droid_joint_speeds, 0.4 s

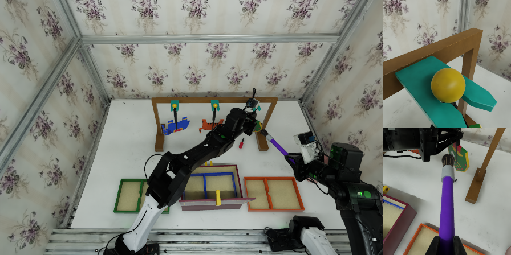R joints -10 37 51 -53 -23 -17, 215 -278 256, 78 25 -57, 30 -95 -1, 15. L joints -49 135 112 10 0 -1, 445 -221 220, 63 -74 -21, -76 -65 0, 12. Camera -109 95 891, 61 -6 -79, -10 -99 0

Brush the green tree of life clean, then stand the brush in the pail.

[1.33, -0.47, -0.35, -0.02, 1.32, 1.38, 1.00, 0.00, 0.00, 0.01, 0.00, 0.00, 0.00, 1.00]
